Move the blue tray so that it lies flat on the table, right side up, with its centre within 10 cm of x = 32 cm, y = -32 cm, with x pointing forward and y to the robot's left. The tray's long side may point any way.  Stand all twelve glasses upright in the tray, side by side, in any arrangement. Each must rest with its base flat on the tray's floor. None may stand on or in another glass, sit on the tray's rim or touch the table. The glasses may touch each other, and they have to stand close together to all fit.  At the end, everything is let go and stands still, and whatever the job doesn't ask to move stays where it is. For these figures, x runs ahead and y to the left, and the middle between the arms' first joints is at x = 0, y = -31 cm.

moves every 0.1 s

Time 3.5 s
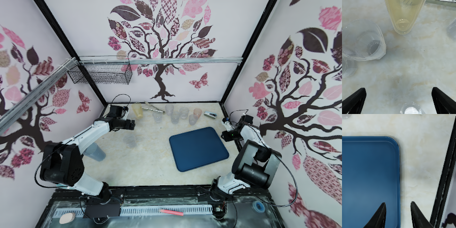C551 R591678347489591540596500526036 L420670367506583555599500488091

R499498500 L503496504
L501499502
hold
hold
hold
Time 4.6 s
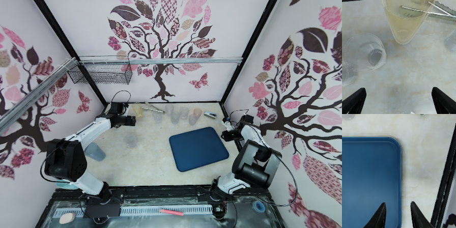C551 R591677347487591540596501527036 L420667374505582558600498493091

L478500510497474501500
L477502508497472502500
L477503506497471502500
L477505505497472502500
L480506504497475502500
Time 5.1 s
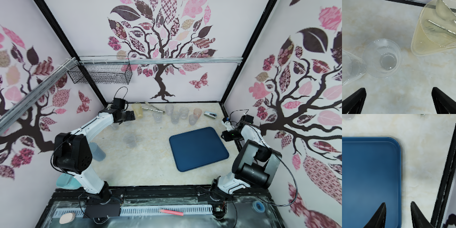C551 R591677347487591540596501527036 L414666380489582556597497523091

L482506502497479502500
L483506500497484503500
L485506499497488503500
L486506500497491503500
L486507500497492503500
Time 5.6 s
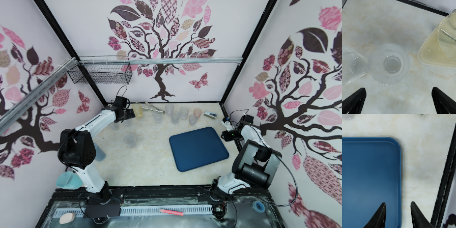C551 R591677347487591540596501527036 L412667383482582554593497536091

L486507500497492503500
L488506498497494503500
L488504496498495504500
L489503495498496504500
L489503495498496504500
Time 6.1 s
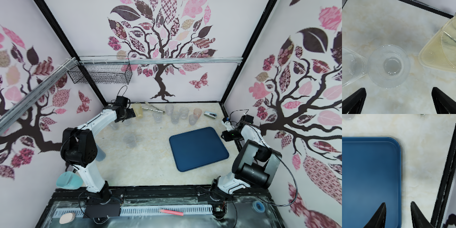C551 R591677347487591540596501527036 L412668384481583553592497538091

L489503495498496503500
L490503495498496503500
L491503495498497503500
L492503495498497502500
L494503496
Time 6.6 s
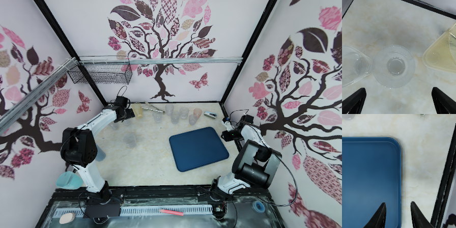C551 R591677347487591540596501527036 L410668383477582552591500541091

L497502497
L499502498
L501502499
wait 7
R500515501 L502497502
R500530503 L503493505
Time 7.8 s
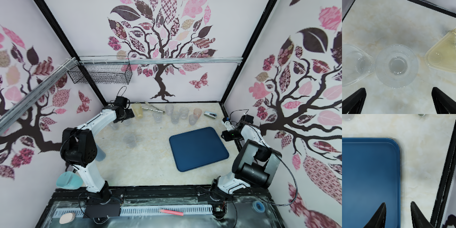C551 R591678348488590541596501527036 L409669383476583550591501542091

R499530501 L503493506
R497537500 L505483509501499500500
R498536503 L506476509502498500500
R499534504 L507470508502496500500
R498531502 L506469504501495500500
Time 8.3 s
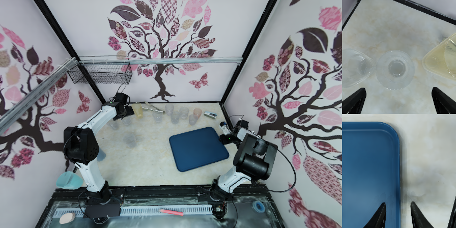C551 R592692348487591539596502527036 L409663386475583550589500545091

R499520502 L510475490500490500500
R499514502 L511482477499485500500
R498509500 L504504480498485501500
R496508497 L495517490500486501500
R495507495 L490517497502489501500
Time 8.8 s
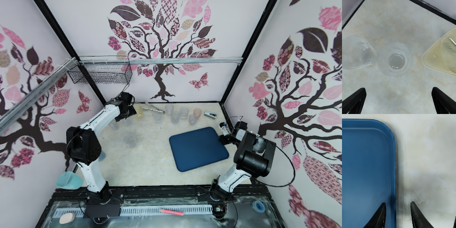C551 R593695350489590542596500527036 L413663381468584544583502556091

R494507494 L488519505502493501500
R494507494 L488517513503496501500
R494507494 L490511513503497501500
R495505495 L493506509
R497503498498500500464 L493510511
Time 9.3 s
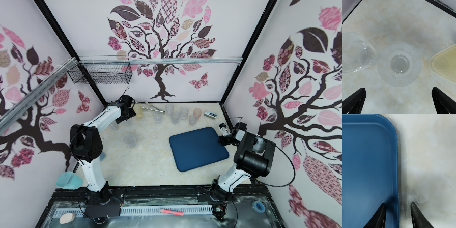C551 R592697349488591541596501526025 L410670383466584543580502560091

R497501499499500500464 L491517516
R498501499499500500487 L487524518
R500501499499500499495 L486527518
R500501499499500499494 L487524517
R500501499499500499494 L489520518502502500500
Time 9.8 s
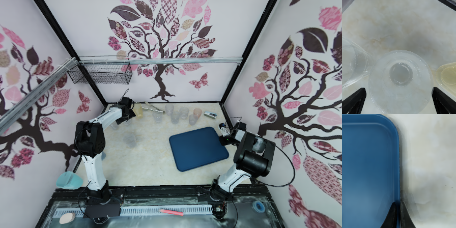C551 R591696349488590541596501526006 L405679388464584542578502562091

R500497499 L491517516502503500500
R500493499 L493515513502503500500
R490488497499501499494 L497509510501503500500
R480482496499502499494 L500504507501503499500
R468482494500504499494 L501501505501503499500
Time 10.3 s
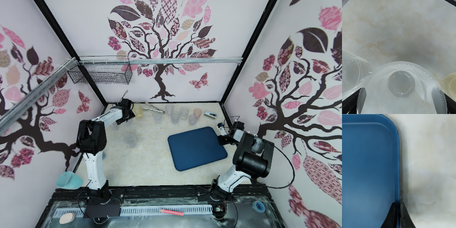C551 R587695348488591540597501526007 L403684391464583543578502562091

R463485492501506499494 L502499504501503499500
R471489493501507500494 L501499504
R472492495501508500494 L501500503
R472491499503509499494 L501500503
R476490500504508498495
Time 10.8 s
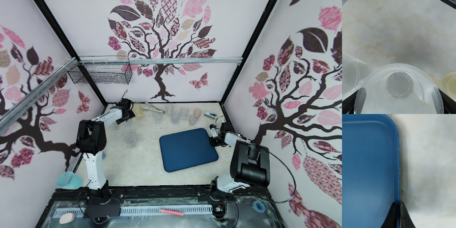C551 R571695344489592537598503522006 L403684392465583544580501561091

R473489501504509498495 L501499501500501500468
R472489501504510498495 L500499501500500500468
R477489503505509498495 L500499500500500500476
R475490502505510498495 L500499500500500500476
R474491502505511498495 L500499500500499500476
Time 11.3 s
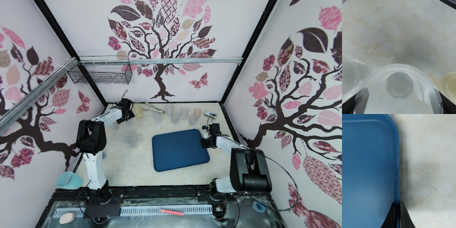C551 R557695341491593536599503516006 L403684392466583544580501560083

R477491504505510498495
R476492503505511498495 L500493500
R475493503506512498495 L500487500
R483493504506510498495 L500487500
R487493506506510498495 L508483492501504500490
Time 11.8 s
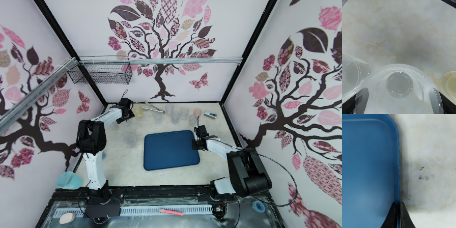C551 R543696338493593536599503511006 L403683391466584543580502560083

R490493507506509498495 L515479483502508500490
R495495508506508497495 L524475474502513500490
R500496509505506497495 L530467470503518500490
R506497510505506498495 L528467482505516499490
R507498511505505497495 L531466486506517499490
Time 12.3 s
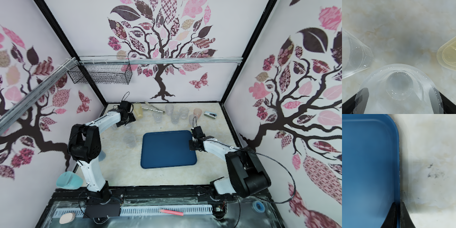C551 R539696338495593537600503507006 L410679381473585545588503548083

R507498510505504497495 L532468485506518499490
R507498510505504497495 L525475486505514499490
R508497510505504497495 L531472485505517499490
R508496509505504497495 L534470486505518499490
R508496509505503497531 L540469483505521499490
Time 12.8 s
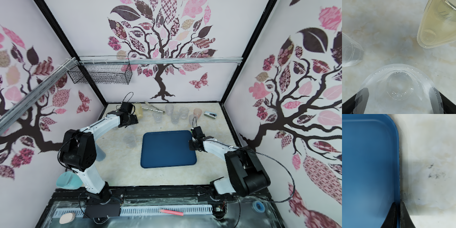C551 R539697338495593538600503506010 L420674375483585550595502530083

R508496509505503497531 L545468482505523499490
R507495509504503497521 L545470482504524499490
R503496506503502499500 L543473482503523499490
R500488504501501500540 L543477482502523499490
R499481503501500501540 L543478481502523499490
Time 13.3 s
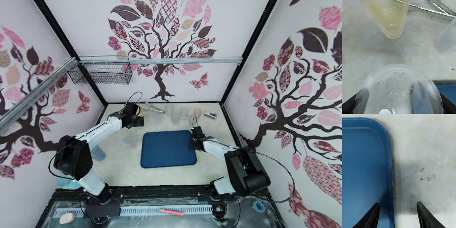C551 R542696339500591540600499503065 L436667369498584554600501502083

R498468509501499501534 L544479482502523499490
R498455516503498502515 L545478483503523499490
R498461515503498502508 L533479488504517498490
R500465517502497501500 L531478491504516498490
R501470517500496501500 L531477493505515497490
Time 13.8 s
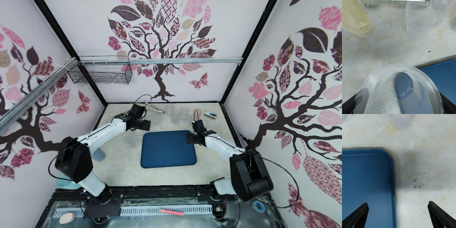C551 R541684346500589545600499502089 L449667364510586550598501479083

R500469520501495501500 L532476493505515497490
R500469526502494501500 L537477492506517497490
R500473527501493501500 L540479492505518497490
R500476526501493501500 L537482493505516497490
R500479530502493502500 L538487493505516496490
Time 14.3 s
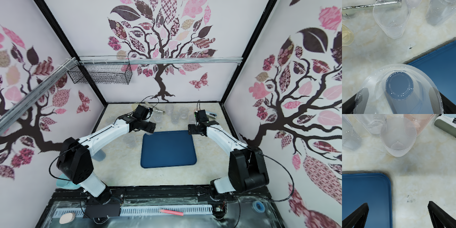C551 R543673359500586550600498504089 L460666360519585548592501461083

R500481533503492502500 L539494493504517497490
R500485533503492502500 L538497494504516497490
R499490532503492502500 L537503495504515497490
R497493529503492502500 L533503497504512496490
R496494528504493503500 L529503499504511496490
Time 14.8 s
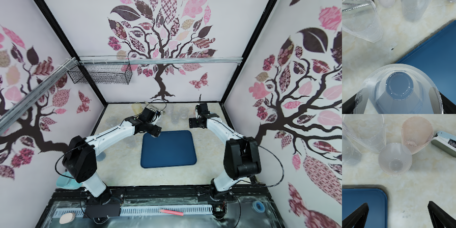C551 R545671370498585552600498508089 L471669357527585544584501446083

R496493526505493503500 L525503498504509496490
R495491522505494503500 L521502498503507496490
R495492520504495503500 L517503498503505497490
R494493518504495503500 L515504500503504497490
R495495516503496503500 L513505500503503497490
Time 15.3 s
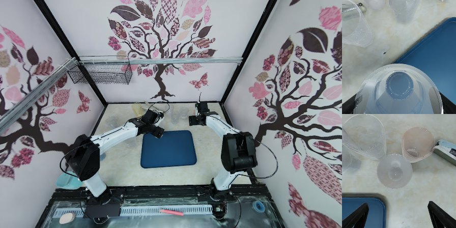C551 R545672376497584554600498510089 L475672357530585544582501442083

R496496515503496502500 L512505500502503497490
R496495515503496503500 L512505500502503497490
R495495516503496503500 L512504500502502497490
R496493514503496503500 L512502499502502497490
R495492511503496503500 L510500498502502497490
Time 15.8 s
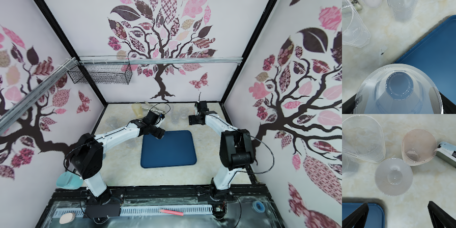C551 R546674379496584554599498510089 L476675357531585543581500442083

R495491509503496502500 L509497499502502497490
R495491508503496502500 L508496499502502497490
R495491508503496502500 L508496499502502497490
R495491507503496503500 L508496499502502497490
R496493506502497502500 L507497498502502498490
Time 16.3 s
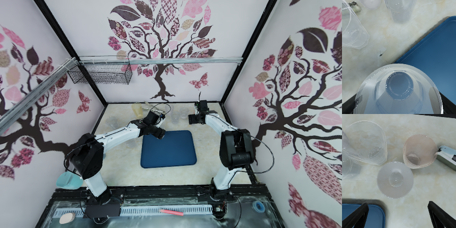C551 R545672380494583555599499512089 L477675357532584544581500441083

R497496504 L505497498
R498499502 L503496499
R499501500 L501496501
R500502498 L500496501
R501501498 L500496501
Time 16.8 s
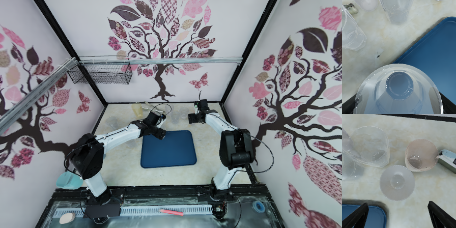C551 R544671381493583556599500513089 L478675357533583544580500440083

R501501498 L500497500
L500497500
L499497501
R501501499 L499497501
L500497500
L500497500
L500497500
L500497500
L499497500
L500497500
L500498500
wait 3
R498512507 L504509501
R496523514 L508518501
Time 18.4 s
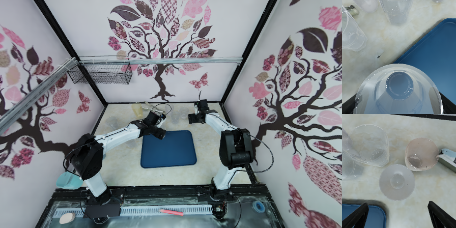C551 R544673381493583555599500513089 L479674357534583545580500440083

R495533523 L510522501
R494535529 L509528501
R494519526504500501500 L505529501498498501490
R494507525507500501500 L502528501497498502490
R494500523508500501500 L502524502497497501490
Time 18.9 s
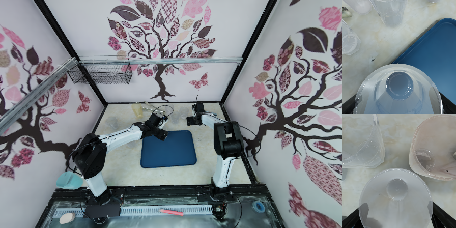C551 R544687386493586551599500513089 L482677357536582545579500438083

R495497520507500501500 L501520502498498501490
R495497515505500501500 L501519501498498501490
R496496510504500501500 L500518500498498502490
R496494509504500501500 L499519500498498502490
R496494508504500501500 L499519500497498502490
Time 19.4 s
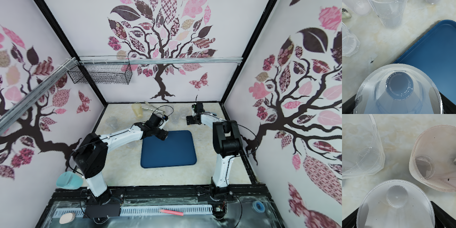C551 R543688389493584553599500513089 L483678357536581545579499438083

R496495508503500501500 L498519500497498502490
R497495507503500501460 L498517499497498502514
R498496505502500501460 L498510499498498502508
R499499501501500500478 L499503500500499501507
R499500500500500500478
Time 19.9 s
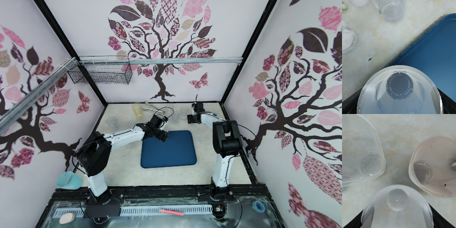C551 R543686391493583556599500513072 L482682357534583545580500440089

R498492497500500500478 L497494496
R497483494 L494488492
R492477483500498500490 L490479487
R485470471500496500490 L486470482
R483467468501496500490 L486465482
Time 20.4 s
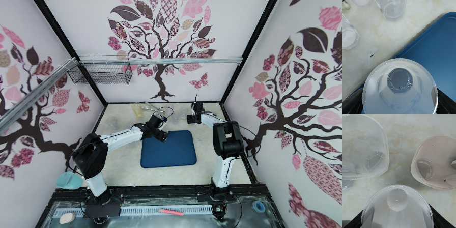C551 R541682388492583556599500515072 L481678355534583544580500440089

R481470461500495500490 L484465480
R482476458499494500490 L480471477
R482482452497494499490 L476476473
R487487462497496499490 L481482478
R486486463498495499490 L478483480498498501500
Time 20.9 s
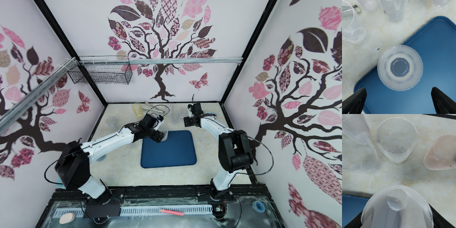C551 R532673376486582556597501522072 L476668348535582546580500440089

R485487462498495499490 L474485479498496501500
R482486454498494498490 L468486475498494501500
R487487463498495499490 L475486481499495501500
R486488464499495499490 L473485485499493501500
R486490463498494498490 L469488487499491501500
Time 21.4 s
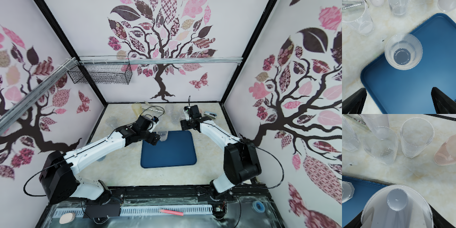C551 R525668365482581555595501530072 L469663342533582547583499444089

R481492455497492498490 L462489485498488501500
R485493463498494498490 L468490488499490501500
R485493465498494498490 L467490490499489501500
R484495465498494498490 L465493491499489501500
R478495459498492498490 L458494490498487502500
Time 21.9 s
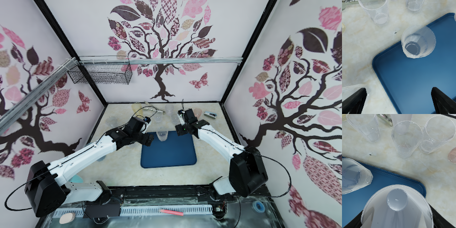C551 R514664354476582553591501541072 L458660339526582551589499455089

R485496466498494498490 L466494491498490501500
R485497468499495498490 L467496491499491501500
R483499469499495497490 L464501490498491501500
R476499465499493497490 L458504489498490502500
R483499471499494498490 L467501492499492501500
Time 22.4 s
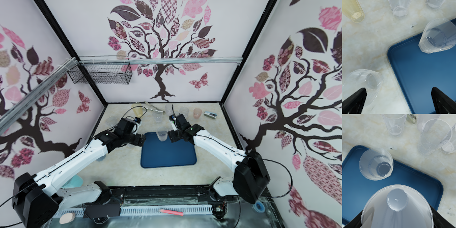C551 R502663343470582549586501551072 L445660337519582553594499467089

R484501475499496498490 L470502492499494501500
R481503476500496498490 L469506492499495501500
R474506474500495498490 L463509491499494501500
R481506479500496498490 L473505492499497500500
R485514489500499498490 L478504493500499500500
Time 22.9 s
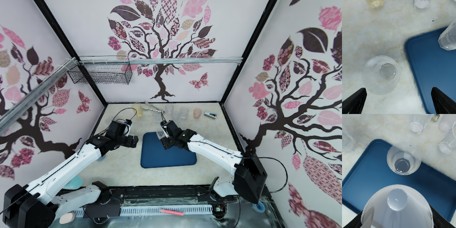C551 R492664334466583545581501558072 L433663335512583554597500477089

R487518495501500499490 L481505494501500500500
R486521497 L480508493
R486521495501499499490 L483506495501501499500
R492516496 L489501497
R496514499 L493500498502502499500
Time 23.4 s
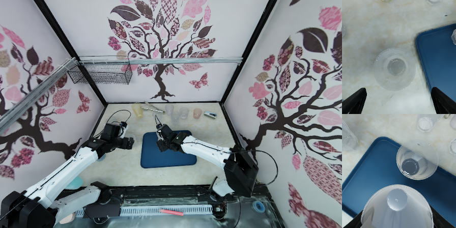C551 R486670333466583545580501559072 L426667334510584554598501481089

R499513500 L495500498501503499500
R501514500 L495501498501503499500
R501515499 L494501498501503499500
R502514498 L495502498501503499500
R501514498 L496501498501503499500
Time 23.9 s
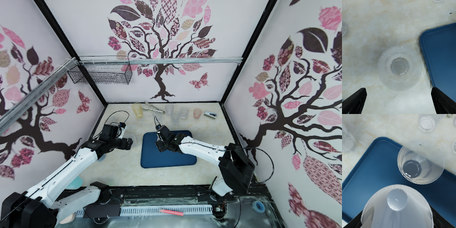C551 R484674334466582545581501559072 L423669334509584554598501481089

R502513498 L496500498502503498500
R502511498 L498498498502502498500
R504508497 L499497498502502499500
R504506496 L501495498501503499500
R505506496 L501496498501503499500
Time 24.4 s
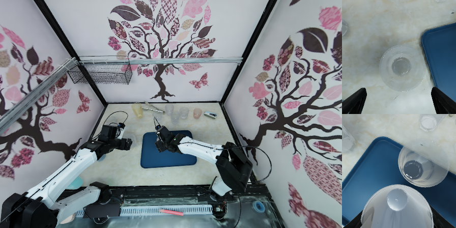C551 R483676335465582546581501559072 L422670334510583554598501481089

R505506495 L501496498501503499500
R506506495 L501496498
R505505496 L501497498
R503501498 L500498498
R501498500
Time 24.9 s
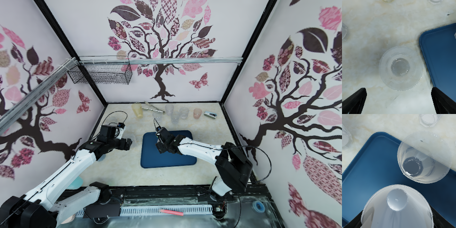C551 R484678334467583545581500559072 L422669334512582555598500479089

R501498500 L500501498
R501498500 L500502498
R501498499 L500501498
R501498499
R500498500
R500497500
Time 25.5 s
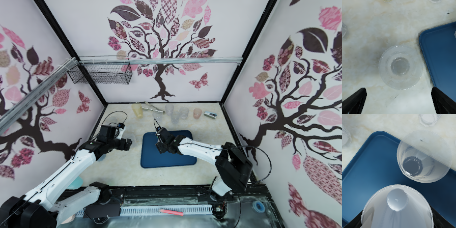C551 R485678334468583545581499559072 L422669333512583555598500479089

R500497500
R500497500
R500498500
hold
hold
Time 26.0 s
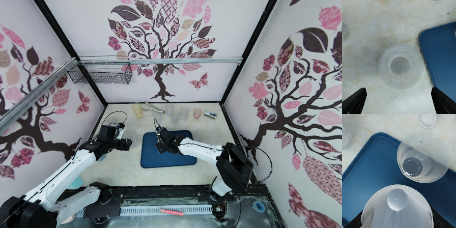C551 R485677334467583546581500559072 L422669333512583555598500479089

hold
R496509501 L503511507
R491518502 L507522514
R489523503 L508533523
R489527503 L508537529
R493522503 L506523527504499499500
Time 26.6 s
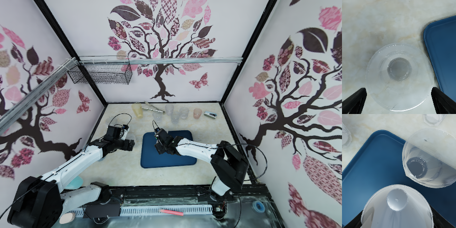C551 R482681334467583545580499560072 L424681337511586550598500478089

R494515503 L505512525506499499500
R494512504 L505506523507499498500
R495512503 L504504517505499499500
R497512502 L502504511503499499500
R498511501 L501501507
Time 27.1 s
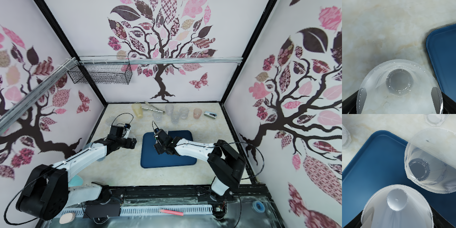C551 R481683335466582546580500559072 L425683342512584554598500478089

R498510500 L501501505
R498510500 L500502504
R499510500 L500503503
R500509501499500499514 L500503503500499500469
R500505501499500500513 L500502501500499500469
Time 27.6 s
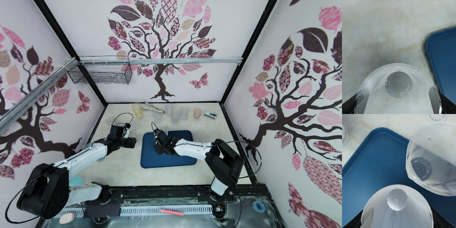C551 R481685334467583546581500559078 L425683343512583555598500479083

R500501501500500500510 L499501501500499500476
L500500500500499500476
R504494496499500500507 L501493499500499500476
R507486491499500499507 L502485498
R513472484 L513475489500503500490
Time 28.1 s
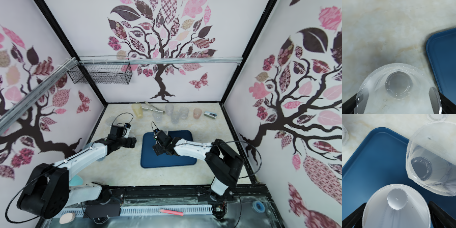C551 R481684334467583545581500559089 L425683342512583554598499479083

R518458477 L523466480500506500490
R521450489501505501500 L529461476501508500490
R524454502500510500500 L528461475502508500490
R524462512499513498500 L522468477502506501490
R524468523499515498500 L521473475501506501490
